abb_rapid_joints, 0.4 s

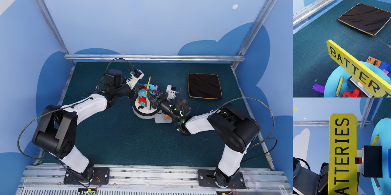R joints 42 105 38 71 -9 91, 350 27 198, 66 75 6, 2 5 -100, 29. L joints -21 93 56 9 28 18, 401 66 185, 55 -72 -43, -81 -59 -4, 0. Camera -123 27 847, 57 2 -82, 2 -100 0
T_ROB_R: MoveAbsJ [42.5,105.2,38.0,70.6,-8.7,91.4], vmax, fine, tool0;
T_ROB_R: g_MoveTo 29.1;
T_ROB_L: MoveAbsJ [-21.1,93.3,55.6,8.6,28.4,17.5], vmax, fine, tool0;
T_ROB_L: g_MoveTo 0.0;

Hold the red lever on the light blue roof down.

T_ROB_R: MoveAbsJ [42.4,106.9,37.7,72.3,-9.0,91.3], vmax, fine, tool0;
T_ROB_R: g_MoveTo 6.0;
T_ROB_L: MoveAbsJ [-21.0,93.7,55.5,8.1,29.3,17.9], vmax, fine, tool0;
